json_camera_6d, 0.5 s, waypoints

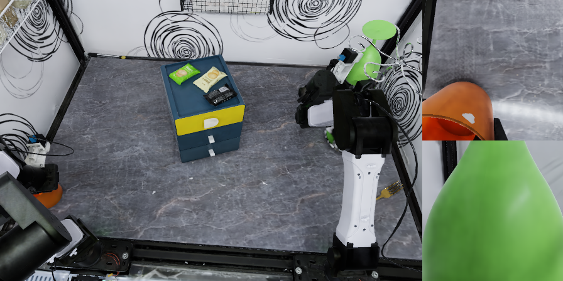R 444 -199 814, 92 -38 10, 37 75 -55, 81. L -437 116 756, -4 25 97, 99 -12 8, 8. Camera 763, 0 -55 -84
{"right": {"position": [0.444, -0.199, 0.814], "rotation": [-0.138, -0.541, -0.830, 0.369, 0.750, -0.550], "gripper": 0.081}, "left": {"position": [-0.437, 0.116, 0.756], "rotation": [-0.140, -0.960, 0.243, 0.989, -0.125, 0.078], "gripper": 0.008}}

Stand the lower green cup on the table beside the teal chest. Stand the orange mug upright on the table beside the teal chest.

{"right": {"position": [0.441, -0.232, 0.813], "rotation": [-0.102, -0.435, -0.895, 0.406, 0.803, -0.437], "gripper": 0.070}, "left": {"position": [-0.429, 0.098, 0.726], "rotation": [-0.236, -0.933, 0.270, 0.970, -0.210, 0.121], "gripper": 0.002}}
